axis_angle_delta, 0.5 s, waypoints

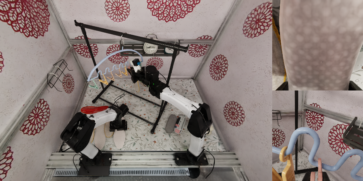R 450 88 392, 70 72 -2, 71 -69 12, 15. L 191 172 29, -6 -1 -100, 8 -100 0, 70. Camera -121 49 865, 64 0 -77, -1 -100 0

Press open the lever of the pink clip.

right position: 0.0 0.0 0.0; rotation: -0.62 0.78 -0.02 0.1; gripper: 0.6
left position: 0.1 0.2 -0.8; rotation: 0.52 -0.47 0.71 1.1; gripper: 6.6
